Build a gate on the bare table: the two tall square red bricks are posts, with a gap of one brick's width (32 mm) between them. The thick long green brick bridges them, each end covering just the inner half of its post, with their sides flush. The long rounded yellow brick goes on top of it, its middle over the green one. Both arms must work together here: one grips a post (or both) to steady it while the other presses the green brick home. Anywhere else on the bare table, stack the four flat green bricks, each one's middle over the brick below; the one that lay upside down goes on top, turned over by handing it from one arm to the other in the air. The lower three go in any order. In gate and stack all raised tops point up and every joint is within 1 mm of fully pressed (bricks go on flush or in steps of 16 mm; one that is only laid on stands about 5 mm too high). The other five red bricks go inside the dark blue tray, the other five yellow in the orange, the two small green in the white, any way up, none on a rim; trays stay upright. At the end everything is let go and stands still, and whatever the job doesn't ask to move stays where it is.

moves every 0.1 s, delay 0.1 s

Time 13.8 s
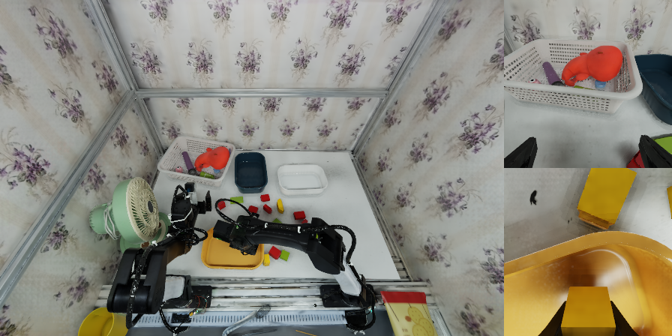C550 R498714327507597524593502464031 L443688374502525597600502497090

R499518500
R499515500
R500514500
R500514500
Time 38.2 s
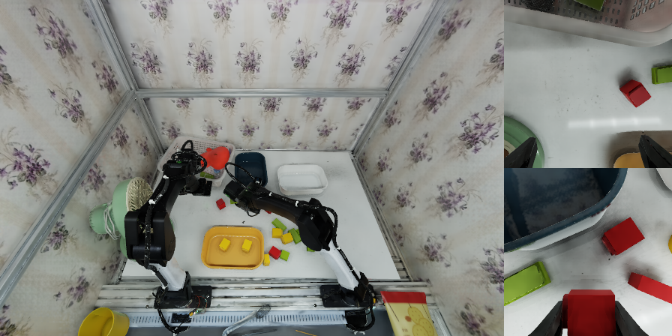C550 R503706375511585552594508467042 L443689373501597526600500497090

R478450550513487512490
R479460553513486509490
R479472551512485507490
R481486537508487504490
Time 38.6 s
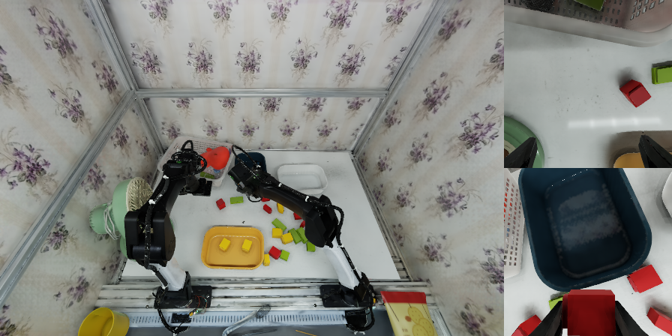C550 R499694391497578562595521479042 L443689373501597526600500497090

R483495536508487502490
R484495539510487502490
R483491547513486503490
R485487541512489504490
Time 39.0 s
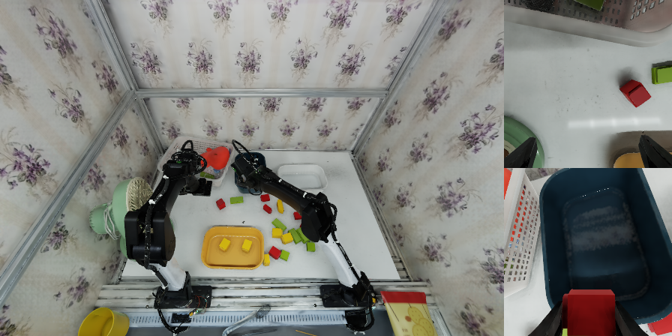C550 R497697402491576564598520491042 L443689373501597526600500497090

R487486543514488504490
R488486541515488504490
R488486542516488504490
R488487538516490504490
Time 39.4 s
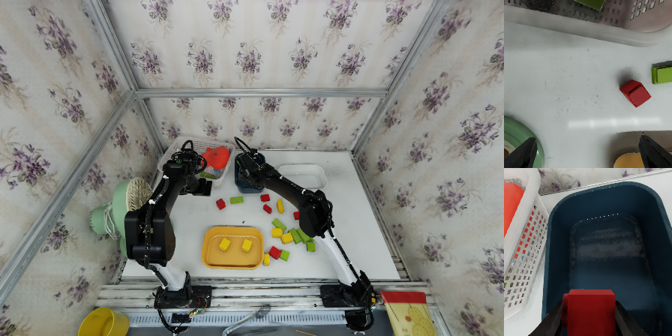C550 R497699413484570569598520502042 L443689373501597526600500497090

R489486534515491504490
R489484528515492505490
R489482524514493505490
R491484521513494505490
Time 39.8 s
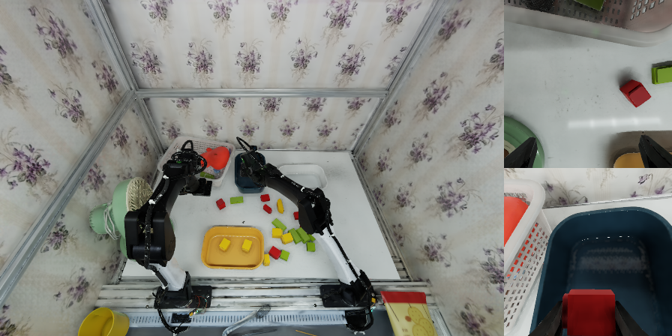C550 R497699421479563575597520510042 L443689373501597526600500497090

R492488518510495504490
R493493516509496503490
R494494515508496503490
R494493514509496503490
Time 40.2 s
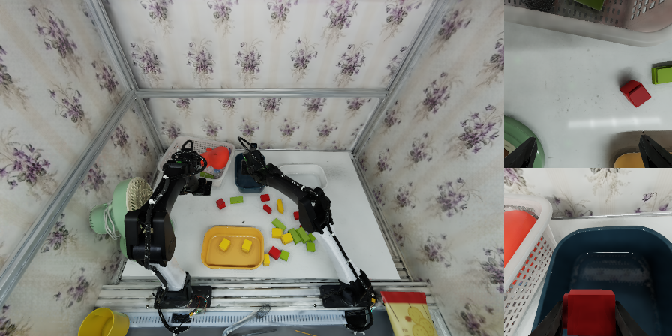C550 R497699425477559577597519515042 L443689373501597526600500497090

R495490513509497503490
R495490510507497503490
R494490507506498504490
R493491506505498504490
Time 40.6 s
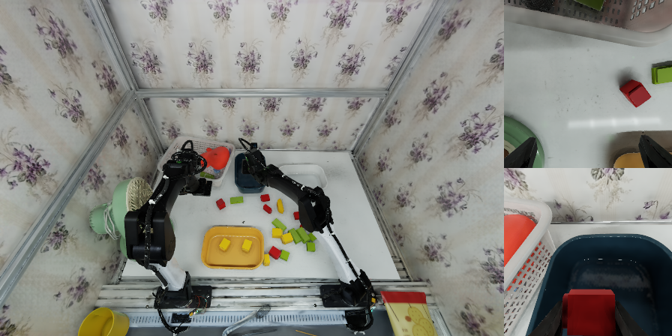C550 R497699427475556579597518517042 L443689373501597526600500497090

R494492505504499504490
R494491505504499503490
R494492504504499503490
R495492504503499503490
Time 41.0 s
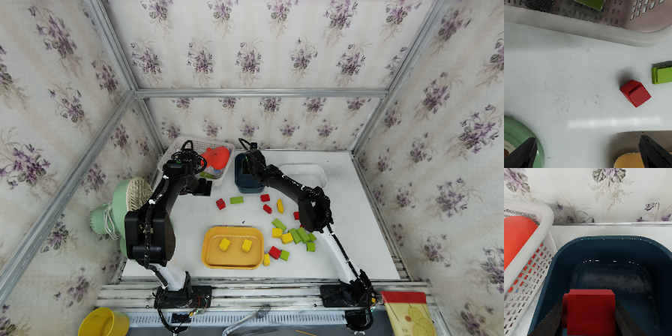C550 R497698427474555580597519518042 L443689373501597526600500497090

R496493503503499503490
R497495502
R499497501
hold
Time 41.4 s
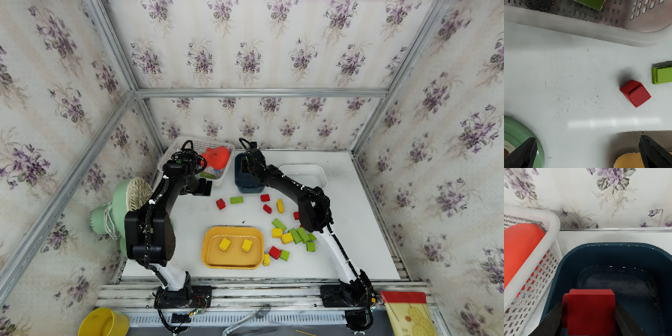C550 R496696428472552581596521519042 L443689373501597526600500497090

hold
R501502499
R501502499
R501502499
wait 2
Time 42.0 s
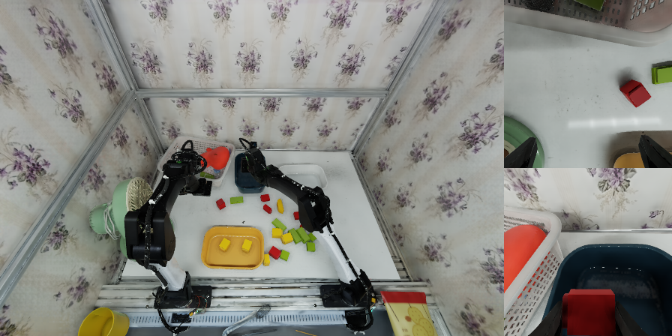C550 R496697428472552581596521519042 L443689373501597526600500497090

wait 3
R500512500497500498490
R500525499494500496490
R500524500494500496490
R500528499495500496490
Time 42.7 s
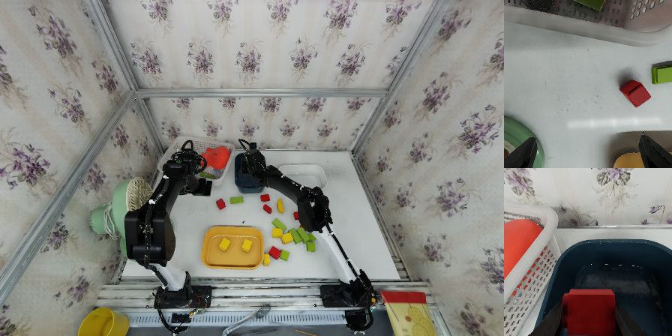C550 R496702428473555579596520519042 L443689373501597526600500497090

R500526499496500497490
R500521501
R499520501
R499518501498500499490
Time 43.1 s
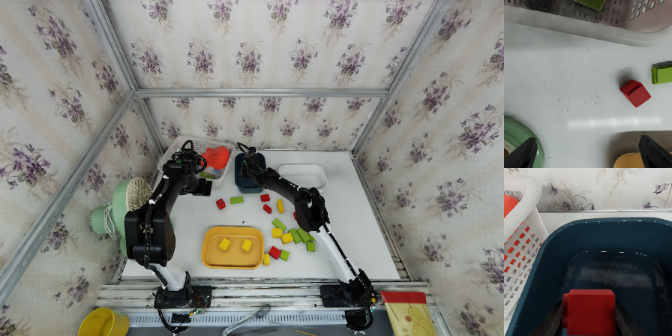C550 R496709427475559577597517518042 L443689373501597526600500497090

R499514501
R499512501
R499509502
R499508502
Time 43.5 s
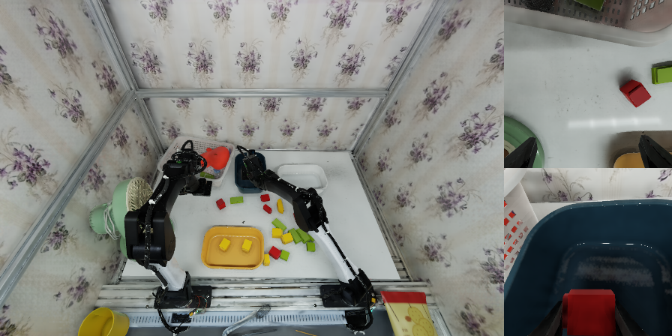C550 R496713427476560576597517518042 L443689373501597526600500497090

R499510502
R499513502
R499513501
R499511501
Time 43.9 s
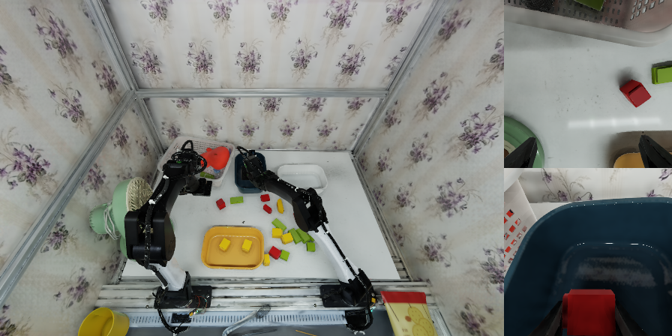C550 R496714427475560576597517518042 L443689373501597526600500497090

R499508501
R499505501
R499505501
R499505501
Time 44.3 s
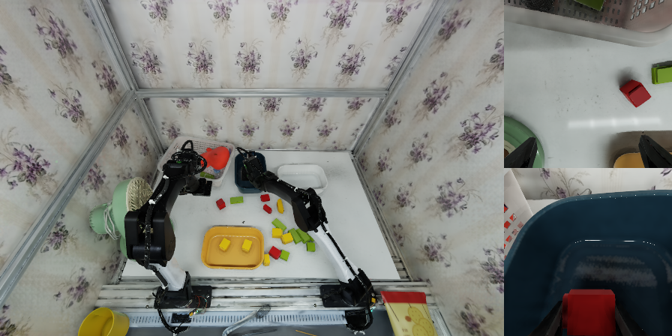C550 R496715427475560576597517518042 L443689373501597526600500497090

R500505501
R500504500
hold
hold
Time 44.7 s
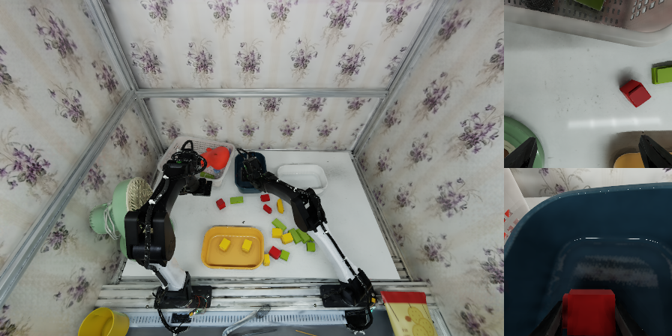C550 R496716428475560576597517518042 L443689373501597526600500497090

hold
hold
hold
hold
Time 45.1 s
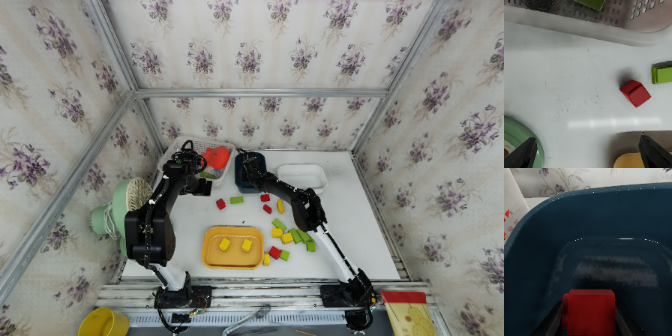C550 R496717428475560576597517518042 L443689373501597526600500497090

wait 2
R500498500500500501514
R500498500500500501513
R500498500501500501512
R500497500
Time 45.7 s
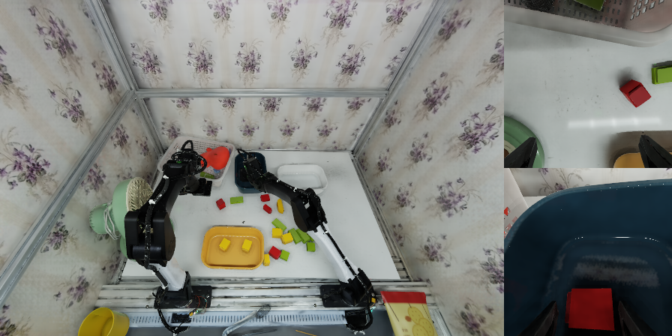C550 R496717427475560576597517518054 L443689373501597526600500497090

R500495501
R499493501
R500490501
R500487500
R502479498
R504470496
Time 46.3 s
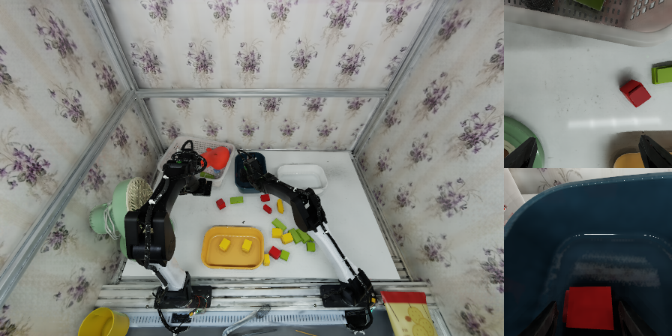C550 R496718427475560576597517518054 L443689373501597526600500497090

R506456488500499499500
R506443481499497498500
R504443470498494496500
R501451462497490494500
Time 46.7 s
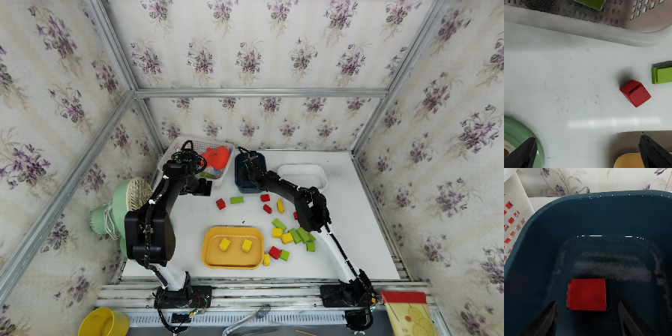C550 R499707423475562575597516519054 L443689373501597526600500497090

R500466455495488491500
R496482463495489492500
R496489460494489491500
R500490457494488490500
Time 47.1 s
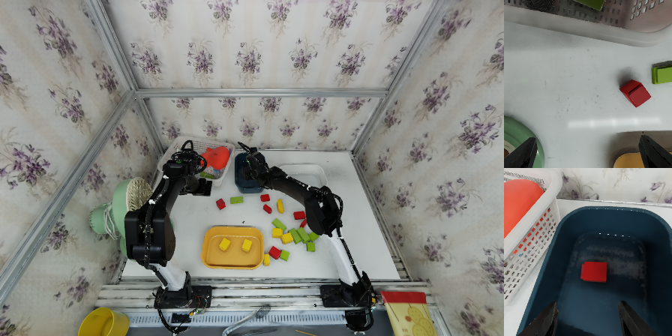C550 R499699413472565570596512527054 L443689373501597526600500497090

R503486451493487489500
R501480460496488492500
R502478460497488493500
R505483456496488492500
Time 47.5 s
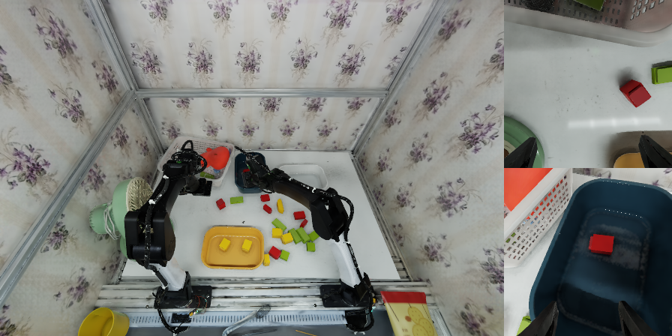C550 R499696402470571563593507536054 L443689373501597526600500497090

R508489450494487491500
R505489458495488492500
R507489458496488493500
R510491456496488492500
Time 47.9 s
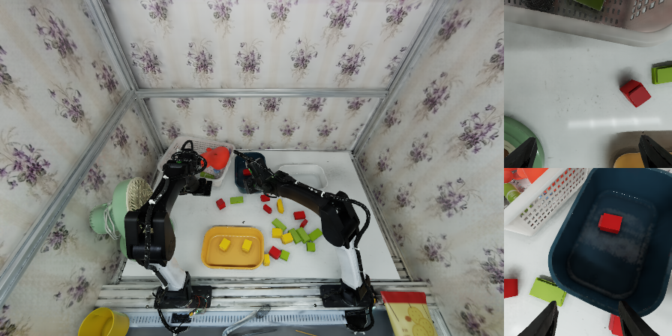C550 R501694390469576557589503545054 L443689373501597526600500497090

R513494450494487491500
R509492459496488493500
R510493459496488494500
R514496456495488493500
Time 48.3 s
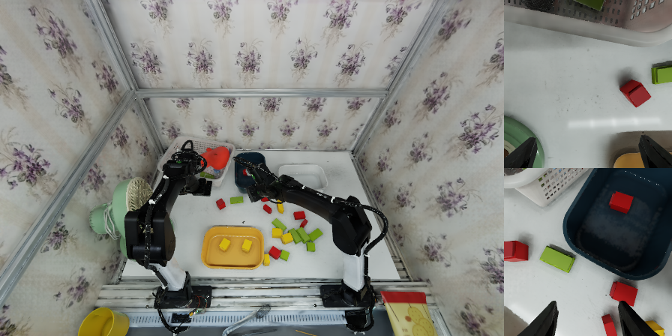C550 R505693378468580550585500553054 L443689373501597526600500497090

R517499450494487492500
R513497459495489493500
R514498459496488493500
R516501458495488493500
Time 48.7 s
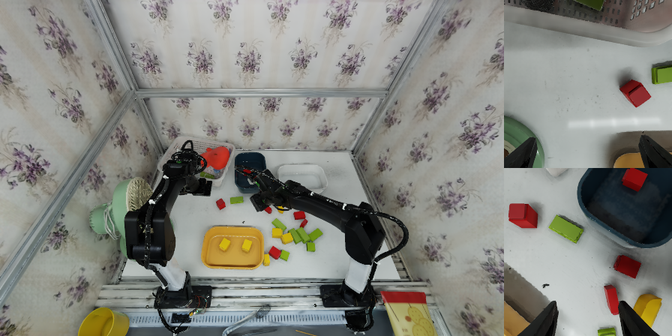C550 R509692367469584544579497561054 L443689373501597526600500497090

R521504451494487492500
R516501459495489494500
R517502460495488494500
R519505459495488494500
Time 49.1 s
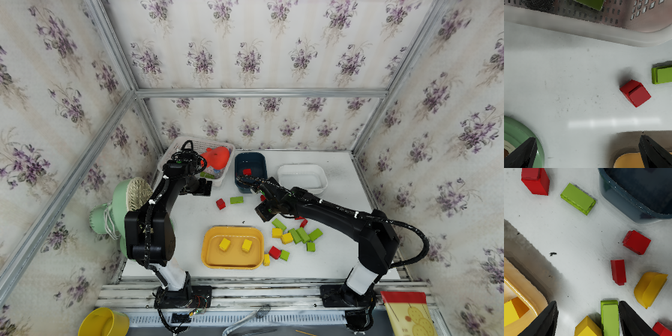C550 R514693355469587537573496568054 L443689373501597526600500497090

R523509454494487492500
R519506461495489493500
R519506462495489494500
R522509461495488494500
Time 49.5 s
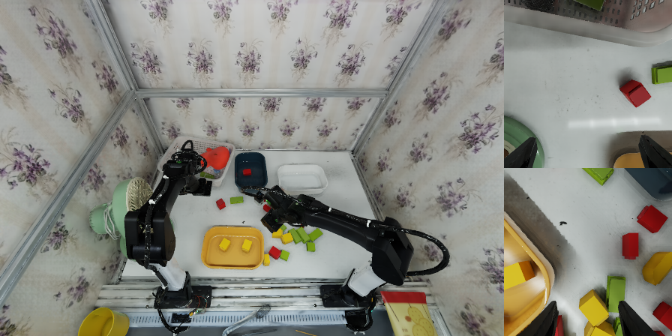C550 R520696345470590531566496575054 L443689373501597526600500497090

R526513455494487493500
R521509462494489494500
R521510464494489494500
R523512463494489494500
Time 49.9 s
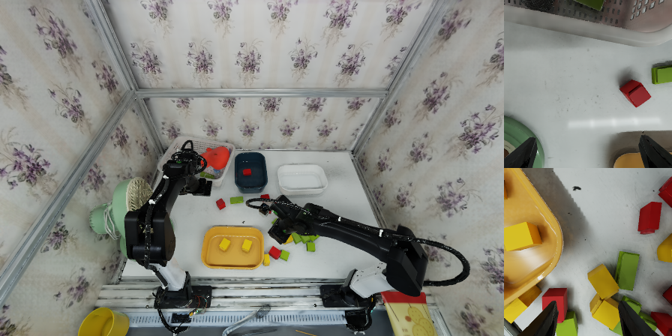C550 R526699334472593525559496581054 L443689373501597526600500497090

R526515460494488493500
R522512465494489494500
R518509471495491495500
R516509475495492495500
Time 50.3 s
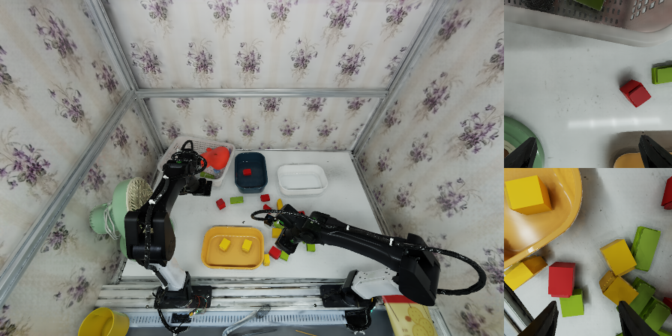C550 R532703326474595519552497585054 L443689373501597526600500497090

R516509476496492495500
R515507478496493496500
R513506480496494496500
R512505482496494496500
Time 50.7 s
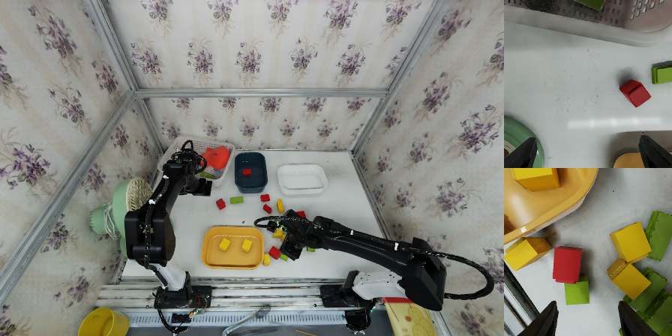C550 R535705321475595516549498587054 L443689373501597526600500497090

R509504486497495497500
R510504486497495497500
R510504485497495497500
R510504485496495496500
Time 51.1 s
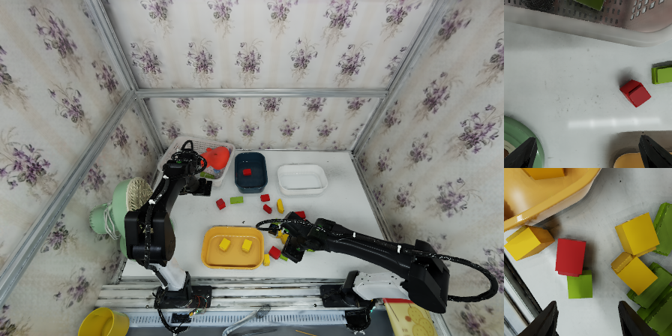C550 R537705319475596515547498588054 L443689373501597526600500497090

R509504485496495496500
R508504487497496497500
R508503488497497497500
R507502490497497497500
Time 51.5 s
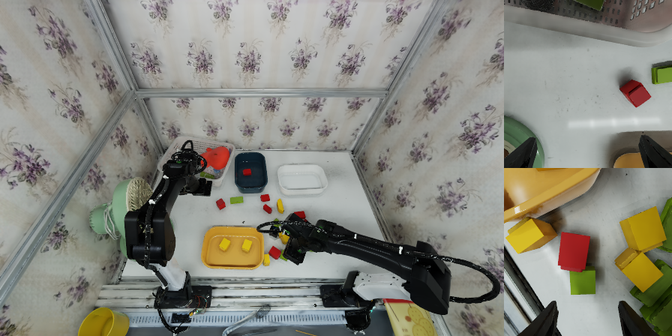C550 R538706318476596514545499589054 L443689373501597526600500497090

R505501491497497497500
R505501491497497497500
R505501491497497497500
R504501493498497498500
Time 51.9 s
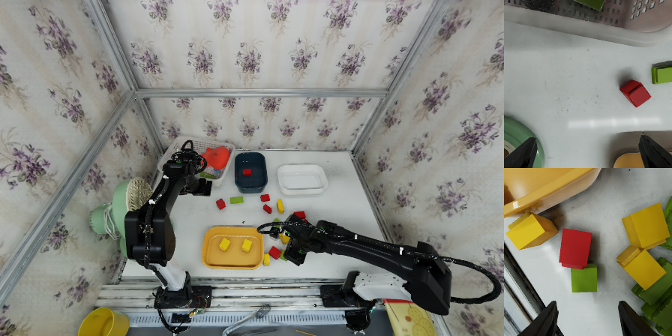C550 R538707317476596512544499590054 L443689373501597526600500497090

R503500496
R502499498
hold
hold
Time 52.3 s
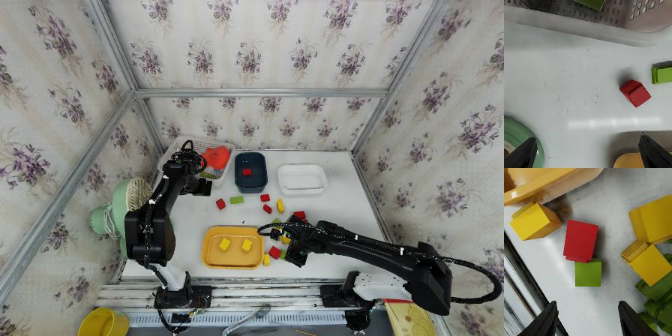C550 R539707315477597511543500590054 L443689373501597526600500497090

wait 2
R498504501
R497508501
R494517503
R493524503
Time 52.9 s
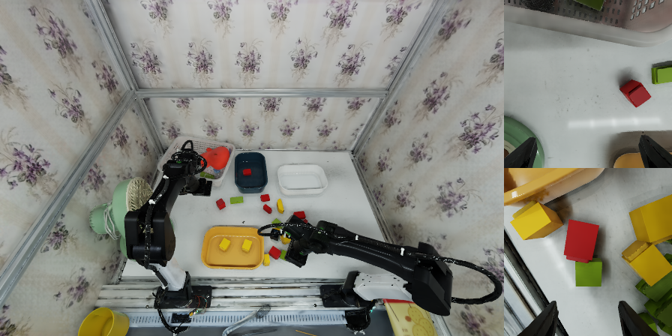C550 R539707315477597511542500591054 L443689373501597526600500497090

R492526504
R491522504
R491517506
R491515505
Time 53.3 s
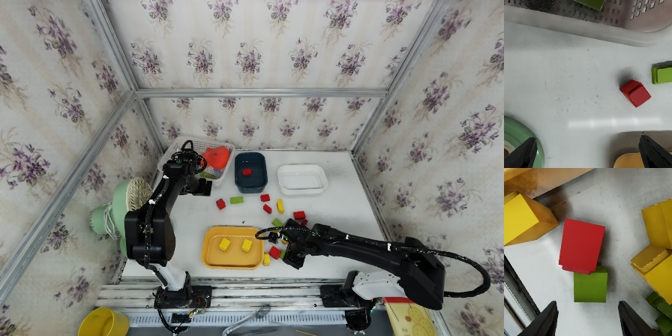C550 R538714316478597510541500591054 L443689373501597526600500497090

R493514505
R494513504
R496511503
R496512502
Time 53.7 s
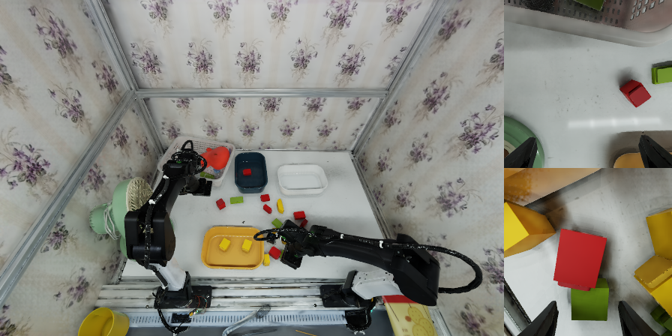C550 R536717317477597511541500591054 L443689373501597526600500497090

R497513502
R497512502
R498509502
R498506502
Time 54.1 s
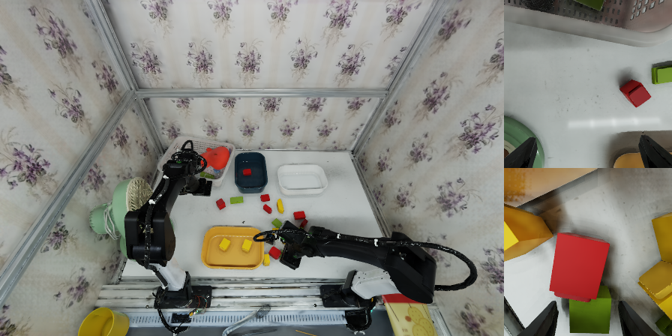C550 R536719317477597511541500591054 L443689373501597526600500497090

R499505501
R500505501
R501505500
R501503500
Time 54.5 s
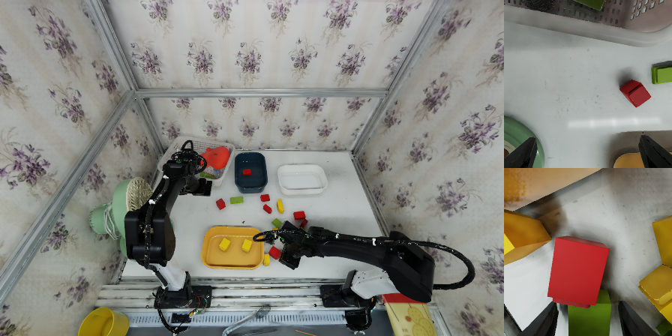C550 R535720317477597511542500591054 L443689373501597526600500497090

hold
hold
hold
R500500500500501499460
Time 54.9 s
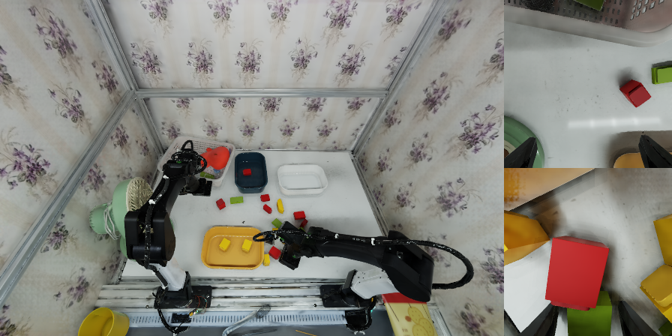C550 R535720317477597511543500591054 L443689373501597526600500497090

R500500500500501499460
R500500501500500500465
R500500501500500500470
R500500501500500500470
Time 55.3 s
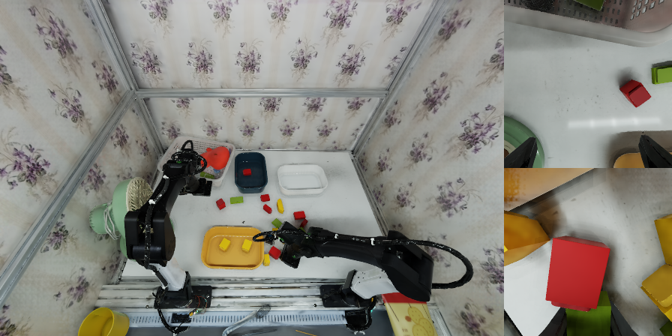C550 R535721317477597511543500590031 L443689373501597526600500497090

R500500501500500500470
R502495500
R502491499
R505477496
R509464495
R510454507501504501490
R511452519501507500490
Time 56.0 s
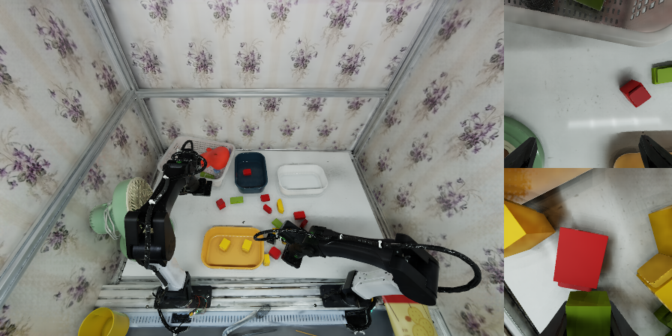C550 R536713316476596511543500590031 L443689373501597526600500497090

R514463530499510498490
R515473534498510497490
R515481535498510496490
R511487525498506497490
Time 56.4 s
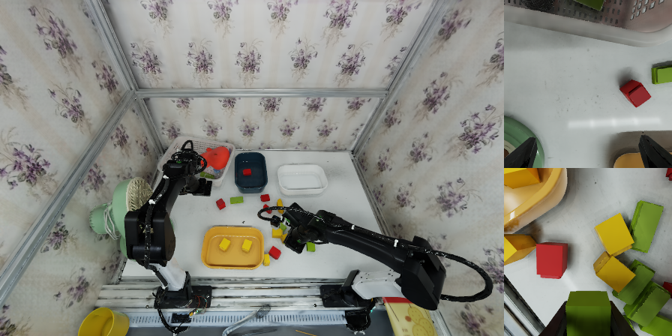C550 R540703329479597514556500583031 L443689373501597526600500497090

R509487527499506498490
R509486532499507499490
R509485540500510499490
R507487532500507500490
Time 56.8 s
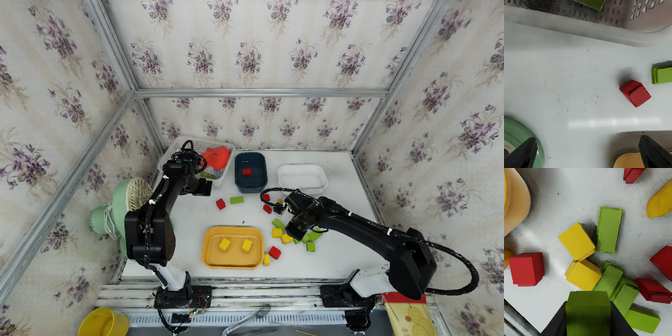C550 R542700339482597515565500576031 L443689373501597526600500497090

R507489531500507499490
R508490534500508499490
R508491541500510499490
R507492533501508500490
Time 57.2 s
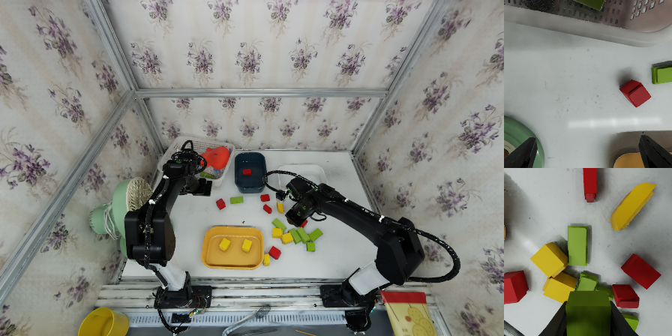C550 R544698351484597516572501569031 L443689373501597526600500497090

R508493533501508500490
R509494535501509500490
R509494543501511500490
R508495535501510500490
